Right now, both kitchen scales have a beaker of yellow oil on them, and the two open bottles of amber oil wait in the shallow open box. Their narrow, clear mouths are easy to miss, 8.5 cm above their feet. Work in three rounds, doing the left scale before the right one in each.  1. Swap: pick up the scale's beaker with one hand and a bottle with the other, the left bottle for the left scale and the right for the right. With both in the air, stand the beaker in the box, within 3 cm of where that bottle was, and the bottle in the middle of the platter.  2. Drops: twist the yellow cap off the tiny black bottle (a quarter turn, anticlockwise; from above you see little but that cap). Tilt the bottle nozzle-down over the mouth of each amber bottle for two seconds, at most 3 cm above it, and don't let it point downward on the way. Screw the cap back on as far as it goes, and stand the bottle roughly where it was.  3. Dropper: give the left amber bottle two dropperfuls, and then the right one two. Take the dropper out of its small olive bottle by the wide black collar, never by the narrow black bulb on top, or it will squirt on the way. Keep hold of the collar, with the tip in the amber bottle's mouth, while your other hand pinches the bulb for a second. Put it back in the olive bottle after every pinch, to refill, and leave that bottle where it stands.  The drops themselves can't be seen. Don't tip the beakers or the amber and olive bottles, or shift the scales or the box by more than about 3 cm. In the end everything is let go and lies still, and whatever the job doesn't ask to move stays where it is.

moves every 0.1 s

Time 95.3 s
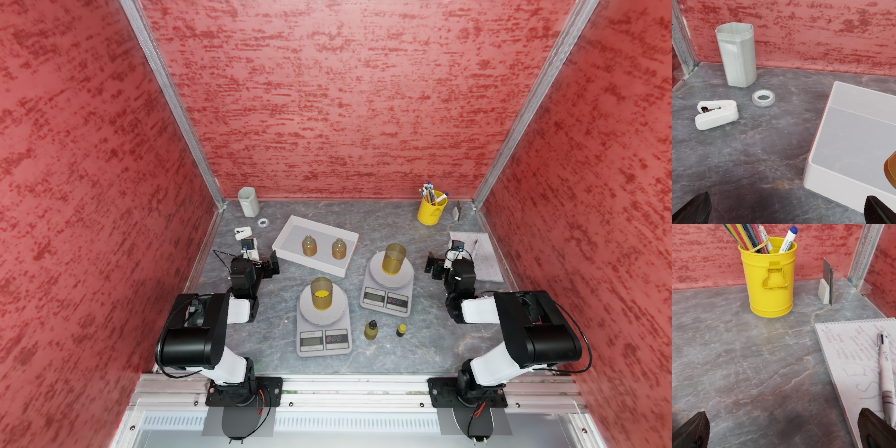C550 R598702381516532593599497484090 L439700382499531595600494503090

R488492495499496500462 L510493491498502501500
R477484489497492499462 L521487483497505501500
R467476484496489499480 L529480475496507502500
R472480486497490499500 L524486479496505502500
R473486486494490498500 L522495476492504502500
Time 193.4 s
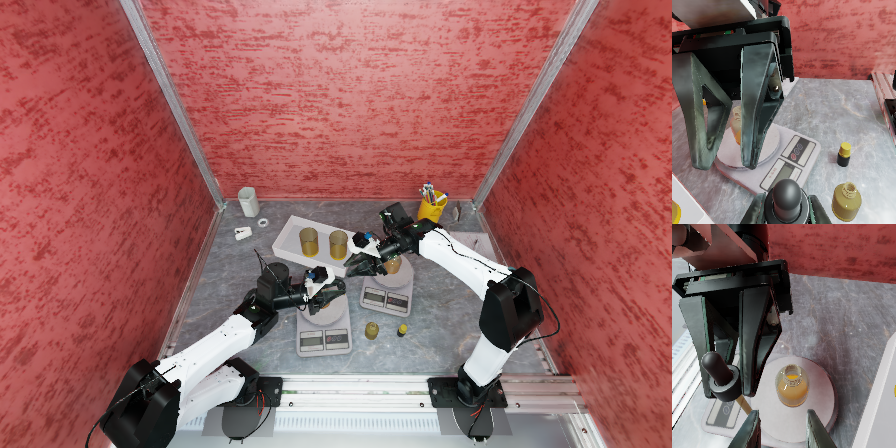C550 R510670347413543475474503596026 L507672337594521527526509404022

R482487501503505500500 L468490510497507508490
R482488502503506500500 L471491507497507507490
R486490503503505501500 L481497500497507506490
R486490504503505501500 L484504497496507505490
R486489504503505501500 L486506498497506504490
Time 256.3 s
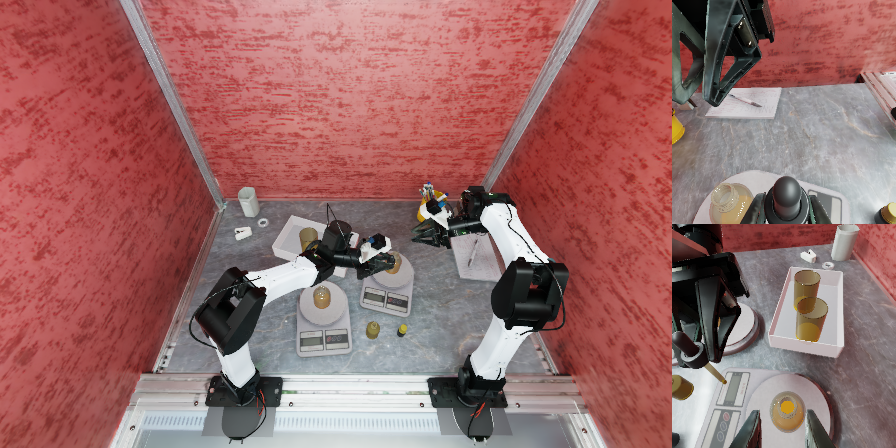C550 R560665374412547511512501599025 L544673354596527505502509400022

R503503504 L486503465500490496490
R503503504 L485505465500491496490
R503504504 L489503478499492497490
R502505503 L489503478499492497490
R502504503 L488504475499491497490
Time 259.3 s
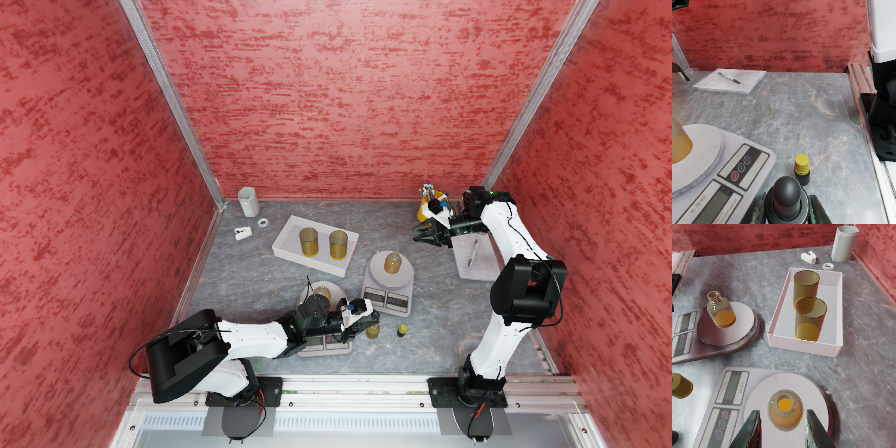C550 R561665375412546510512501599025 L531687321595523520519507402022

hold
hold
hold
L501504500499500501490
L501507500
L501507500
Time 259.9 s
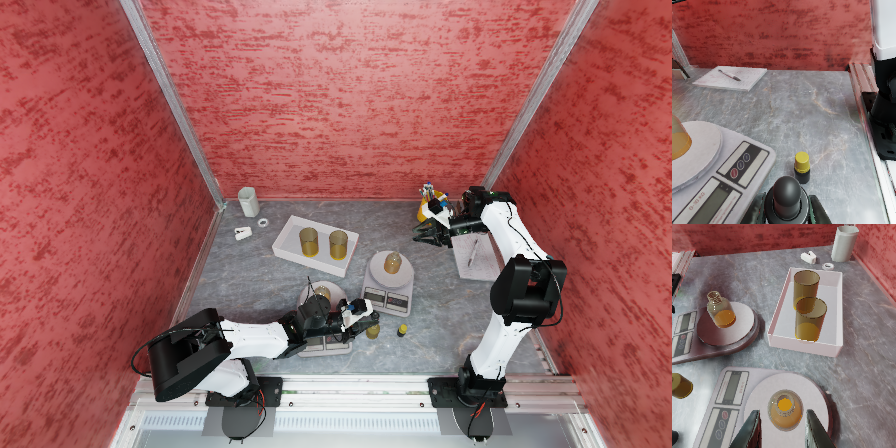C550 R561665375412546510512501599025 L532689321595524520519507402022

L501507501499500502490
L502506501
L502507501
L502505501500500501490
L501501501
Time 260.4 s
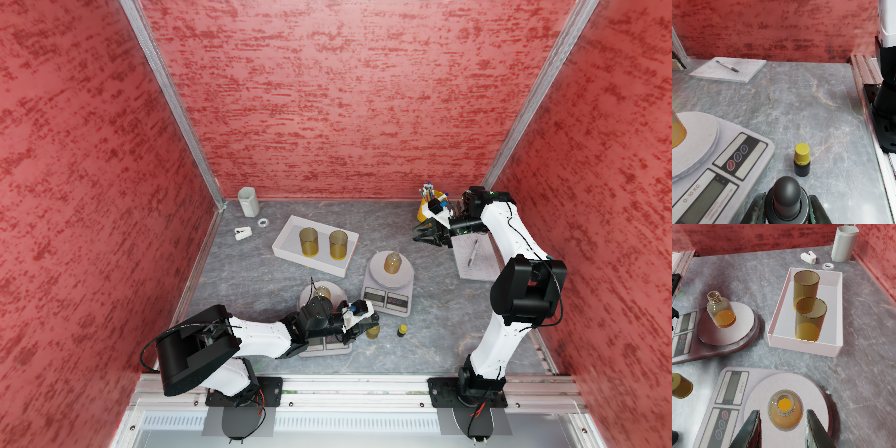C550 R561665375412546510512501599025 L532692322594526520519506402022

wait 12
L502507501499500501490
L503515502498500503490
L503522502497500504490
L503521502497500504490
L503515502
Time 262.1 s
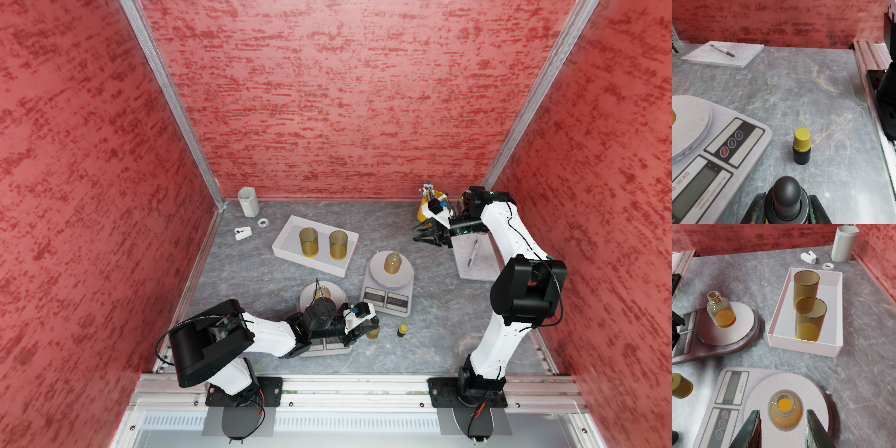C550 R561665375412546510512501599025 L532699322593531519519504402022

L502511502499500501490
L502509501
L501508501499500501490
L501509501
L501510501499500502490
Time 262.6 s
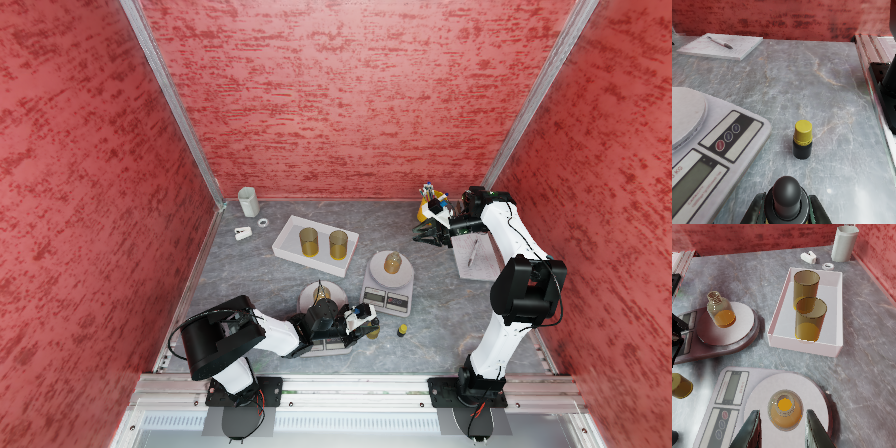C550 R561665375412546510512501599025 L533703322593533519519503402022

L500511501
L500507501
L500504501
hold
L500502500
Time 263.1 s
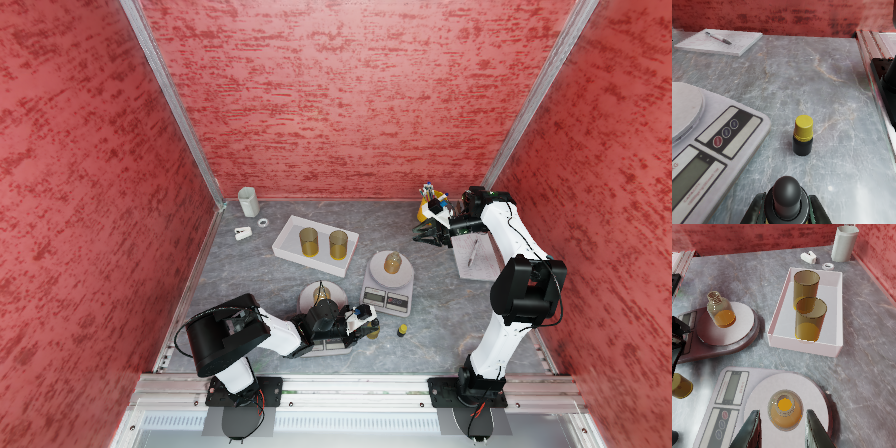C550 R561665375412546510512501599025 L533704322592534519519503402022

L500503500
L499503500
L499503500
hold
hold
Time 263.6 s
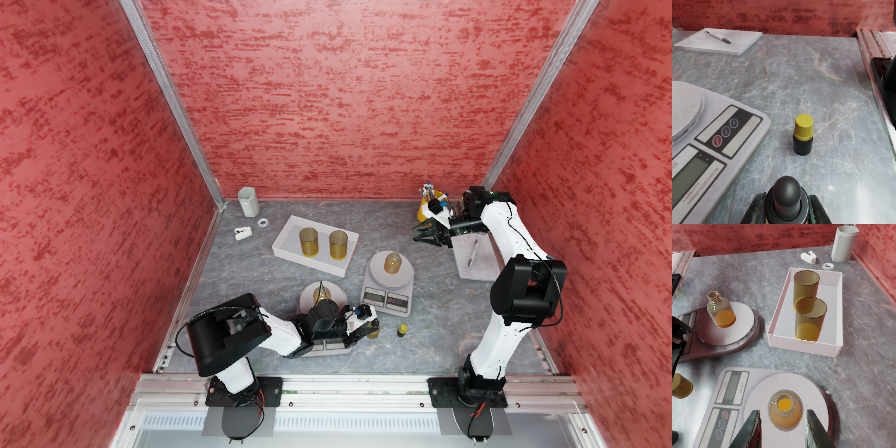C550 R561665375412546510512501599025 L533704322592534518519503402022

L500501500499500501515
L500501500499500501515
L500501500499500501512
hold
hold
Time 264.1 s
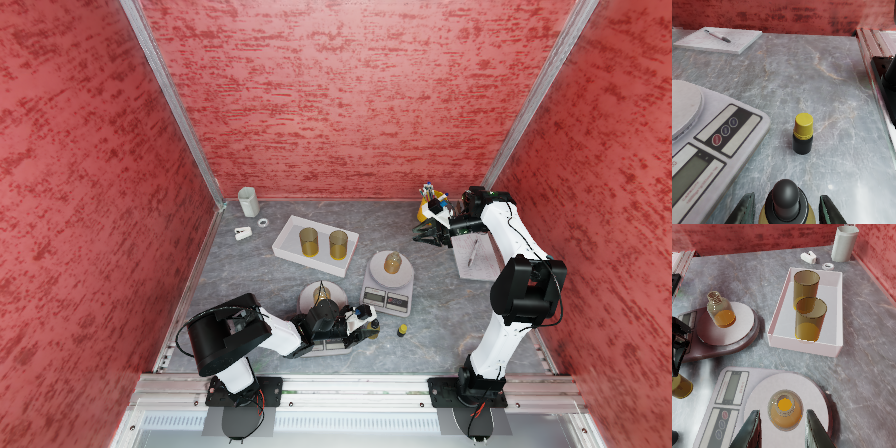C550 R561665375412546510512501599025 L533705322592534518519502402036

hold
hold
L501498500
L501497501
L501497501
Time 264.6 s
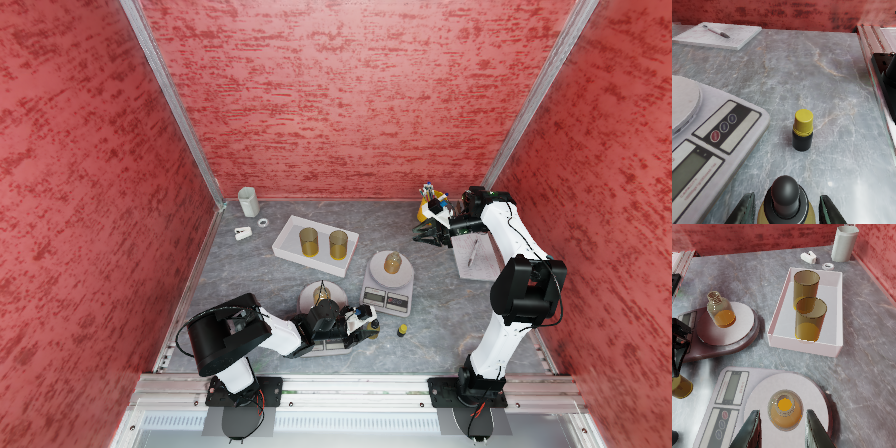C550 R561665375412546510512501599025 L533705322592536518519502402036

L500497500
L500498499
L500498500
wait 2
L500482500503500495500
L499465501505500492500
L492456499504500494500
L485458497501500499500
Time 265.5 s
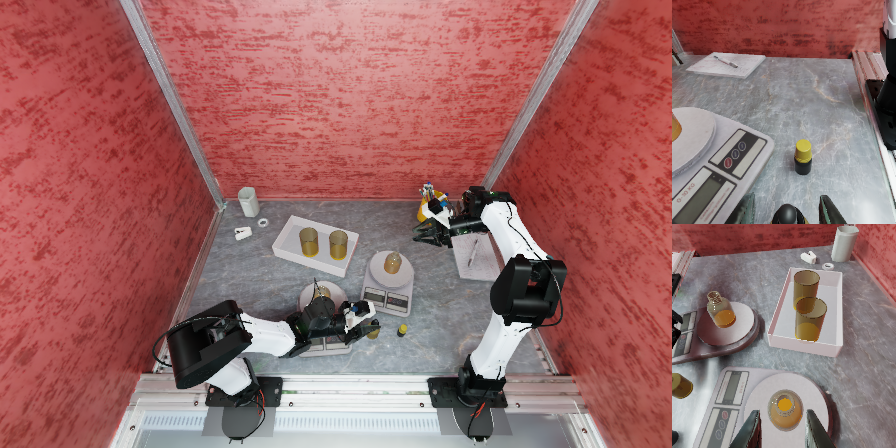C550 R561665375412546510512501599025 L532692322595526520519506402036

L479467496496500506500
L476476496493500511500
L482497496492500512500
L488515495492501512500
L493528496493501512500
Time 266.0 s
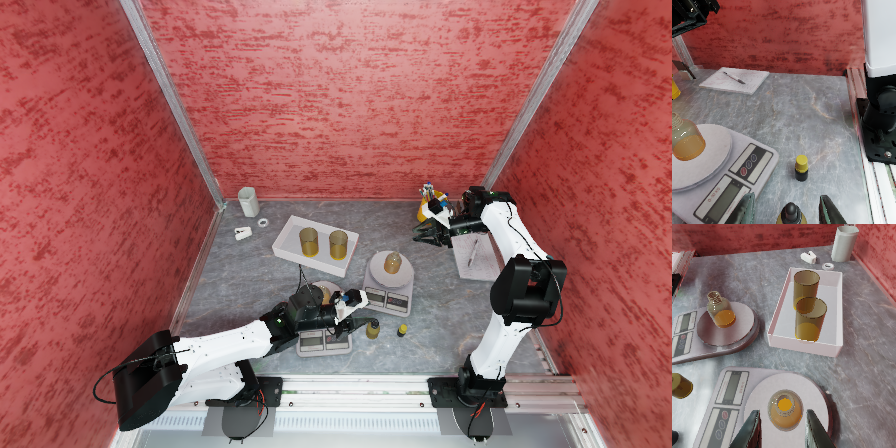C550 R561665375412546510512501599025 L527679321594528520519504402036

L496523498495501509500
L498515500497500505500
L499510501499500503500
L499507502
L499504501
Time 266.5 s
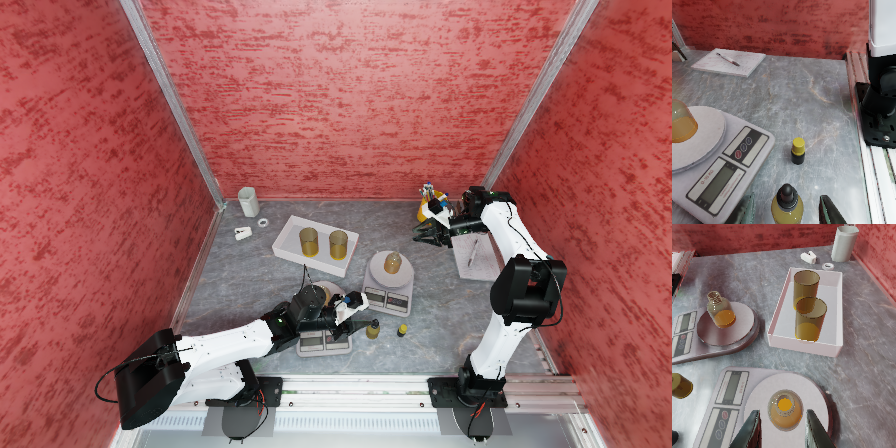C550 R561665375412546510512501599025 L526683321592534518519502402036

L500502501
hold
hold
hold
hold
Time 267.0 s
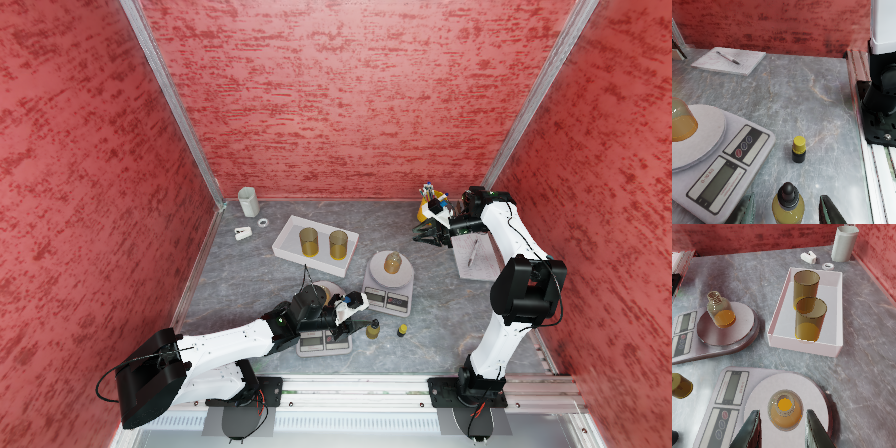C550 R561665375412546510512501599025 L526684321592534518519502402036

hold
hold
hold
hold
hold
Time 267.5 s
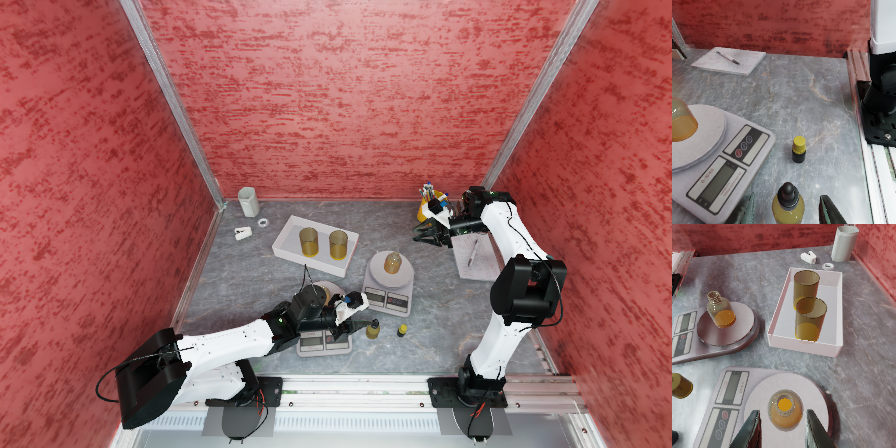C550 R561665375412546510512501599025 L526684321592534518519502402036

hold
hold
hold
hold
hold
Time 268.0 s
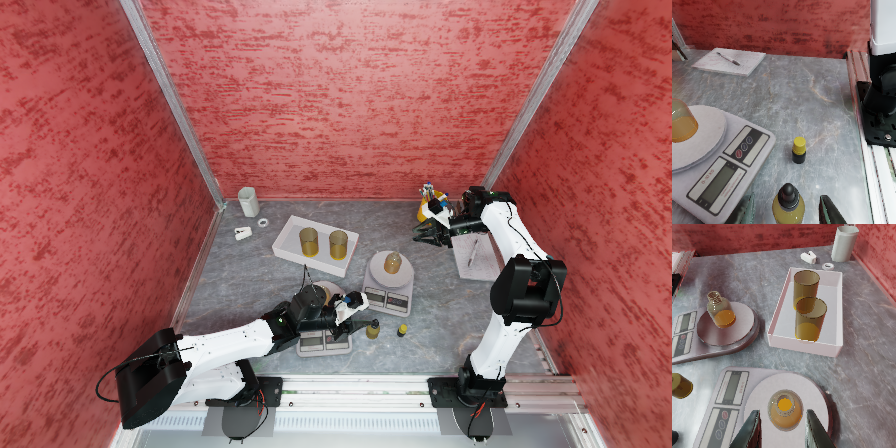C550 R561665375412546510512501599025 L526684321592534518519502402036

done
